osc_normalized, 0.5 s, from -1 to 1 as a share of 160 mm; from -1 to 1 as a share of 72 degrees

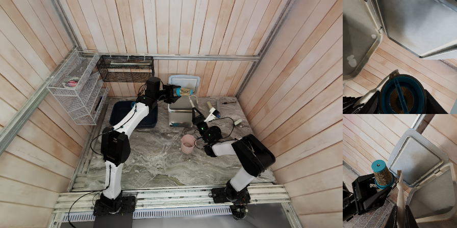R 411 -147 249, 92 27 28, 38 -49 -79, 9. L 506 -61 305, 43 -87 -24, 53 4 85, 56. Camera -92 52 865, 61 -8 -79, -9 -100 3

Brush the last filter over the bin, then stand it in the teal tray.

[-0.058, 0.075, 0.076, 0.071, -0.022, 0.076, 1.00, 0.027, -0.016, -0.038, 0.028, -0.004, 0.051, 0.66]
